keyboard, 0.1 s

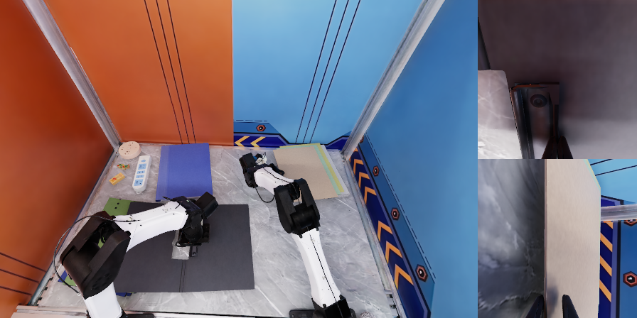R 196 798 602, 75 44 49, 47 -88 7, 15. L -143 819 301, 0 100 0, 100 0 4, 4. Camera 835, 1 76 65, 100 -1 0

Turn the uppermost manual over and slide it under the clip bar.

R> x9 L> x4
